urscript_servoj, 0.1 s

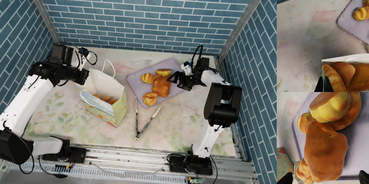R joints -4 111 77 -37 -43 4, 423 -223 97, 29 66 -69, 10 -74 -66, 91. L joints -11 72 73 -53 7 8, 317 221 248, 57 -23 -79, -38 -93 0, 4. Camera -154 -47 884, 53 2 -85, 8 -100 2
servoj([-0.0777, 1.9307, 1.3439, -0.6425, -0.7492, 0.0626]) # right
rq_move(7) # right
servoj([-0.1878, 1.2505, 1.2668, -0.9227, 0.1233, 0.1479]) # left
rq_move(244) # left

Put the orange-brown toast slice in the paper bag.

servoj([-0.0269, 2.0922, 1.5347, -0.8157, -0.7219, 0.0408]) # right
rq_move(6) # right
rq_move(255) # left
